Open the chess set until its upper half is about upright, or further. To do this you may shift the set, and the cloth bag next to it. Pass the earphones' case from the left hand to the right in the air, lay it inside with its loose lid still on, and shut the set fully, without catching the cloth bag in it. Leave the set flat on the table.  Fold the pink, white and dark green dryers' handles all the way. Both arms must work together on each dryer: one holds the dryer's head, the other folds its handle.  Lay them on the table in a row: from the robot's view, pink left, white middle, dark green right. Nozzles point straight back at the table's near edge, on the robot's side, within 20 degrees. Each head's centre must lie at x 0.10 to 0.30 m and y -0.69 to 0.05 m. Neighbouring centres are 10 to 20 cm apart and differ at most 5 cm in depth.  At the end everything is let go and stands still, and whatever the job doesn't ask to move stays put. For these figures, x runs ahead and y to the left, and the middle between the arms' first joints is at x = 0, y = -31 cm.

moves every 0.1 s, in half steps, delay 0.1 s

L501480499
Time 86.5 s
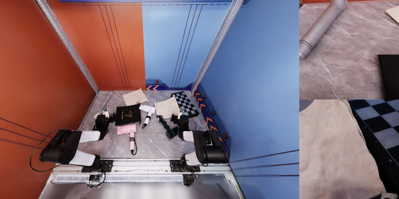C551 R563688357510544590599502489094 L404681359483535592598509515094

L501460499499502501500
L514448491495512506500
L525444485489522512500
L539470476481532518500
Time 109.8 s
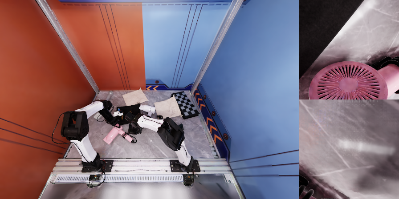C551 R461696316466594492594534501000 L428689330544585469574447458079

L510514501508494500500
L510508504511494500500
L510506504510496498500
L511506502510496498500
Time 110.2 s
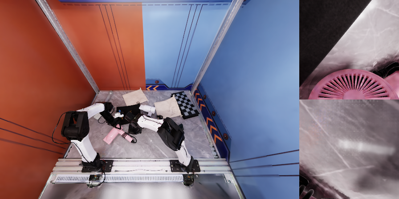C551 R461696316466594492594534501000 L429692329543585470574447458079

L511506502507496498500
L510506501507494498500
L509500503507494498500
L507500501507496498500
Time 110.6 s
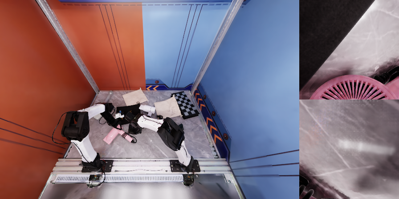C551 R461696316466594492594534501000 L429694329543585471574448458079

L507500501506496497500
L506500503506496497500
L507500501506496497500
L507500501506496497500
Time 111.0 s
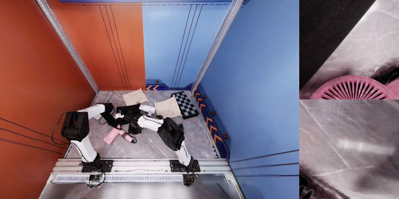C551 R461696316466594492594534501000 L430694329543586471575449458079

L506500503
L506500503
L503498503
hold
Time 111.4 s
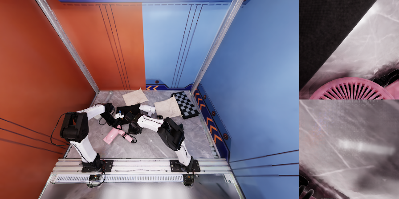C551 R461696316466594492594534501000 L430694329544586474575449458079

hold
hold
hold
L500500500500502500460
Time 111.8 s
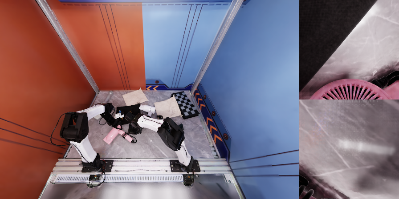C551 R461696316466594492594534501000 L430694329545586474575448458079

L500500500500502500460
L499500499500500503460
L499500499499500501460
L499500499499500501460
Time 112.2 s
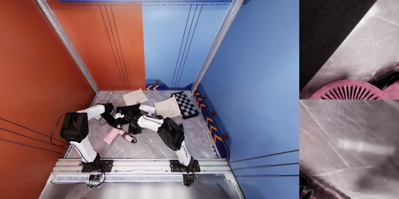C551 R461696316466594492594534501000 L431694329545586474574448458066

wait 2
R501500487 L499500499497500497490
R499500475 L499500499494500492490
R496502452503502500500 L499500499491500489490
R488496437506502503500 L500498497490500485490
R478484444511504505500 L494498497491488486490
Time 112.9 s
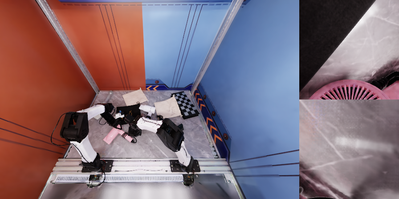C551 R461698311469595491595532501000 L431694329546585473574447457066

R475478454513506507500 L489500498493472487490
R478484468511508505500 L484500499494460489490
R481486479510508504500 L482500499494452492490
R483486489509506503500 L482500502496448496490
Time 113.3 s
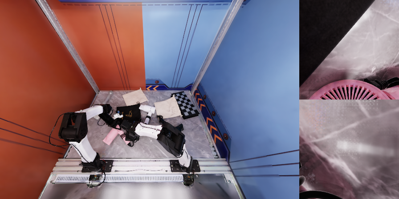C551 R457698305468595498595532502000 L429694328551582476574443464066

R483486492509506503500 L480500503496446496490
R476486491510504504500 L477500504496444496490
R469486490509504505500 L476500505496442496490
R457486482509502505500 L478500506497444500490
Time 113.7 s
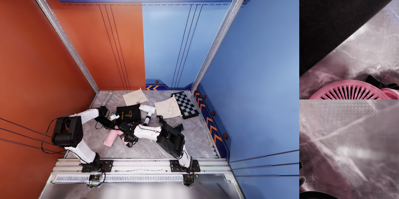C551 R456698304469595503595531501000 L426694326556582487580443480066

R446488476511504505500 L479500505496446504490
R431492471511504505500 L485500508497460509490
R420492468513506507500 L488500510496470513490
R414490477510506507500 L490500510496480510490
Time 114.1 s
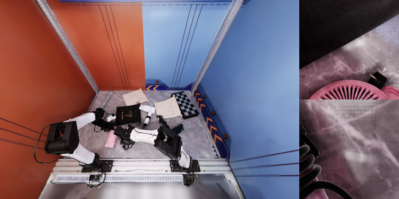C551 R449697299469595508595531502000 L424694325555584498584445495066

R415490486510506507500 L492502509497484509490
R414490498506506505500 L495502506497486506490
R417492504503504506500 L494504503496488504490
R439492503503502506500 L497506500494490503490
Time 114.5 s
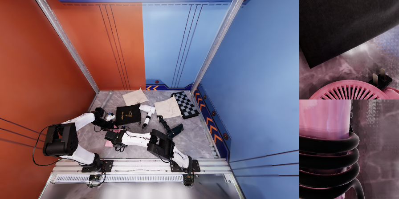C551 R438698297471595513596529501000 L423693327552585502585448497066

R451488503503500511500 L500506494490488502490
R452484501505498518500 L501508493489488500490
R450484500503496520500 L500508492489488500490
R473484502502496521500 L501508493489488500490
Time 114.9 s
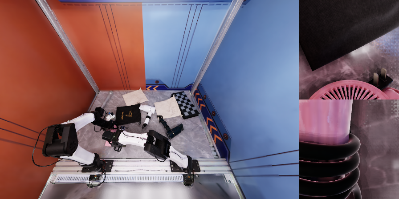C551 R437699298476596512597525499000 L423693328551586503586449496066

R490484502502496521500 L501506493489488500490
R504484504501496520500 L501506493489488500490
R507480501499496516500 L500506494489490500490
R513480498498494511500 L500506494492492500490
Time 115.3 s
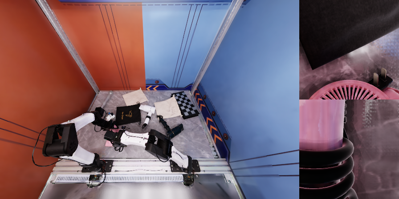C551 R438699298472595514596529499000 L423693327551586503586449499066

R516480498499494510500 L498506496494496500490
R518480498497494509500 L498506496
R518480498499494507500 L497506497
R517480499497494506500 L497506497
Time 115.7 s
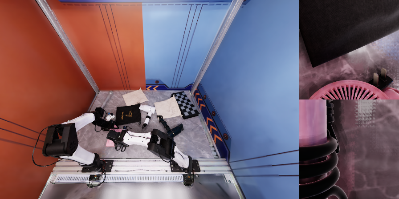C551 R441699298470594513595531500000 L423693327552586502586448504066

R514480497497494506500 L497506497
R516480498497496506500 L494504497
R516480501499496507500 L494504497
R513480501500496506500 L494504497
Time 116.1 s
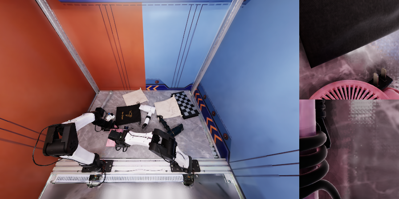C551 R443699297469594511595531500000 L423693327552585502585448504066

R507478504500496506500 L496504499
R503478506 L497504497
R502478504 L497504497
R503478506 L497504497
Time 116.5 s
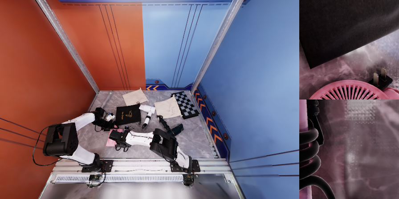C551 R444699297469594510595531501000 L424693327553585502585447503066

R503478506 L497502497
R500480506 L497502497
R497482503 L497504497
R496488502 L497502497
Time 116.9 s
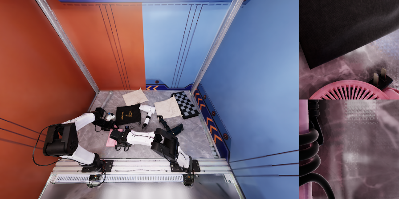C551 R445697297468594510595532502000 L424693327553585502585447503066

R497496500 L497502497
L497502497
L497502497
L497502497
R503482500 L500498500499500501528
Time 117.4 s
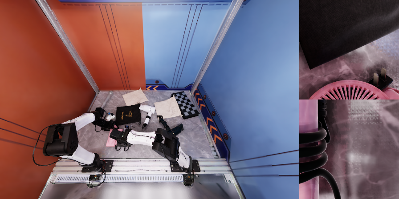C551 R444696298467594510594533502000 L424693327553585502585447503066

R506462500 L503494503499500501528
R511434500 L504490504499500501525
R516412501 L505488510
R513412504 L506486511
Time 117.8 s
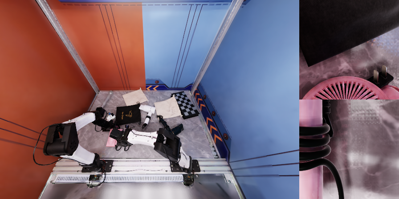C551 R446692297466594510594534502000 L424693326551586500586449502092

R534426513 L496472513
R560446521496500496500 L490458513
R574462526493498493500 L488448516504496496500
R584478527491498492500 L482424525511498491500
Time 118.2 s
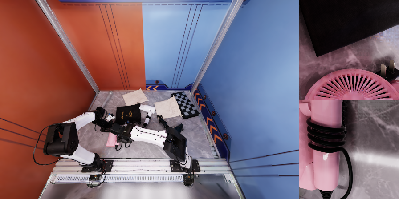C551 R450679300463592511593537502000 L422693325547588496588453504092

R586490526491496492500 L478406529515500490500
R587498521490494493500 L477392530517502488500
R586496526491492495500 L504406537524512489500
R583492526490492496500 L530422542529522489500
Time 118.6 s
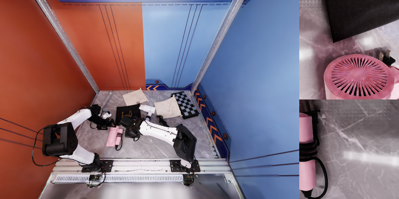C551 R463676307465593509594535499000 L416685327546589496589454505092

R581492524491490497500 L548438545532526489500
R581492522490490496500 L558444552535530489500
R583494520490490496500 L561448560538530489500
R580494520490490496500 L563454565538530489500
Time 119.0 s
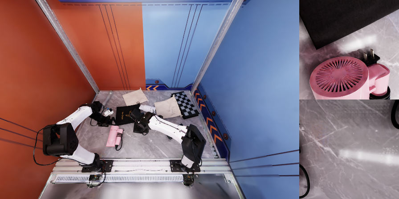C551 R476673314465593506594535499000 L420680330545589496589455489092

R583496520489490498500 L562460569538530489500
R583494520489488498500 L563460573539530487500
R583494517487488496500 L562458575539528487500
R581494516487488496500 L566456576541530486500
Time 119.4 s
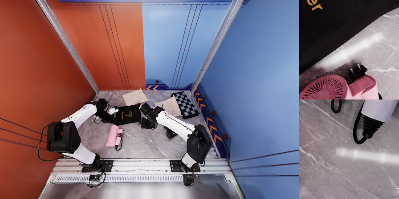C551 R489672321465594503594535498000 L427679334543590496586457471092

R580492515487488496500 L566456576541530486500
R575488516487488499500 L567456574541532486500
R574484518489488500500 L575454578543536486500
R573480522490488502500 L582452582546540486500
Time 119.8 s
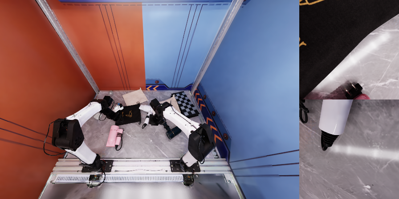C551 R503671326466594499594533498000 L434678341542591498580462454092

R550486511490488502500 L570452571541532486500
R536490506490488502500 L572452573542534485500
R527496501489488500500 L576450577542538485500
R516502498489492500500 L589448586545544484500
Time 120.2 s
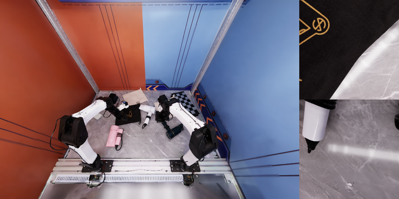C551 R513668330466594498594534500000 L442678347541591501571469437092

R508504497489494500500 L599446588548548484500
R500506494489496500500 L597446583548550484500
R494506495490496502500 L596444582548550484500
R493506496492498500500 L596444582548550484500
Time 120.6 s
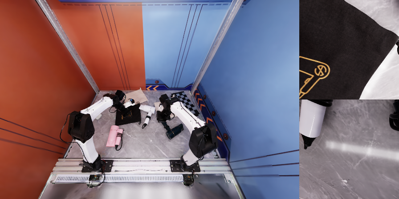C551 R515668330466594496594534502000 L453677356540591504555480419092

R494506497492500500500 L597444581548552484500
R496504496492500500500 L599444579548552484500
R497502497 L600442578546552483500
L596442571543550483500
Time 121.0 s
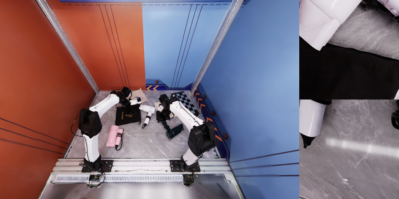C551 R515668330466594493594535501000 L464676367541591509534494406092

L588444561539546485500
L574446547533540485500
L566448538528536485500
L559450531524530484500
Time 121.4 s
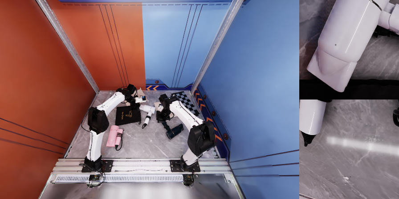C551 R514668330465593491594535501000 L473675375543589514514508401092

L555450527521526484500
L549452521518524484500
L547450520516520483500
L541452514514516483500
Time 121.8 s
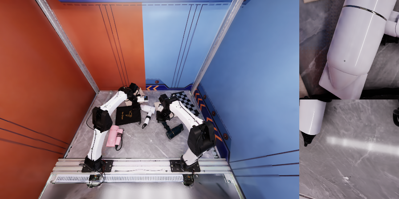C551 R514668330465593491594535501000 L477674379543589514504514401093

L543454513512516481500
L544454514512516481500
L547452517515516481500
L544454511514514480500
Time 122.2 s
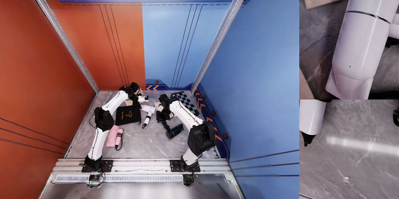C551 R514668330465593491594535501000 L478674381543589515499517401093

L540454507511512480500
L536452509511510480500
L536452509509508478500
L534452507509508478500
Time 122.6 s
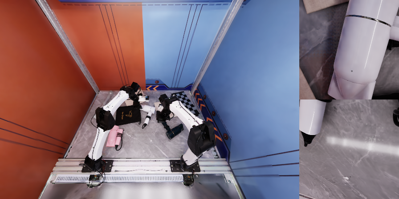C551 R514668330465593491594535501000 L479674381543589514497518402093

L534452507509508478500
L533456506508508480500
L528464505507508481500
L524476501502506486500
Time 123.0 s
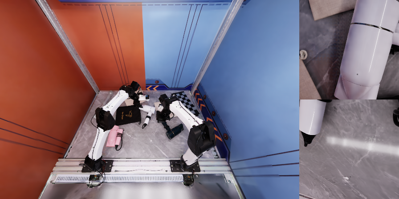C551 R514668330465593491594535501000 L481670382547587517496521402093

L516488498500504492500
L507494498
hold
L499510499
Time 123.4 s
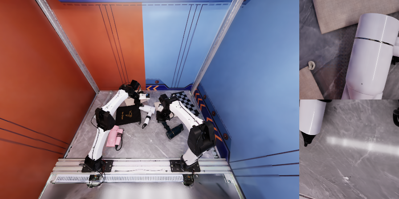C551 R514668330465593491594535501000 L484667382552584517495523403093

L497510500
L497510500
L497508500
L496504499
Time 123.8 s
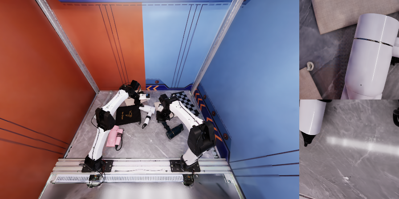C551 R514668330465593491594535501000 L484668382552584516495522403093

hold
hold
hold
hold
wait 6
